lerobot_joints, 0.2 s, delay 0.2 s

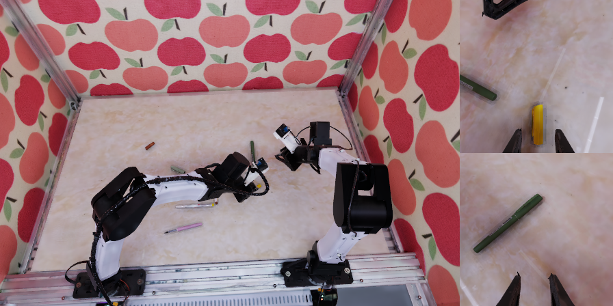R joints -5 96 50 -11 -33 -39, 386 -246 64, 49 50 -71, 70 -71 -2, 29. L joints -56 117 73 -3 6 6, 281 -138 45, 29 -62 -73, -90 -43 1, 31. Camera -137 -44 913, 53 -2 -84, -5 -100 -1
{"right_j1.pos": -5.0, "right_j2.pos": 96.5, "right_j3.pos": 50.4, "right_j4.pos": -11.4, "right_j5.pos": -32.8, "right_j6.pos": -39.2, "right_grip.pos": 31, "left_j1.pos": -55.5, "left_j2.pos": 117.4, "left_j3.pos": 73.2, "left_j4.pos": -3.0, "left_j5.pos": 6.1, "left_j6.pos": 6.0, "left_grip.pos": 33}

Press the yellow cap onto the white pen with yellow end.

{"right_j1.pos": -5.0, "right_j2.pos": 96.5, "right_j3.pos": 50.5, "right_j4.pos": -11.4, "right_j5.pos": -32.8, "right_j6.pos": -39.2, "right_grip.pos": 28, "left_j1.pos": -55.7, "left_j2.pos": 119.8, "left_j3.pos": 76.4, "left_j4.pos": -3.2, "left_j5.pos": 5.7, "left_j6.pos": 5.8, "left_grip.pos": 32}
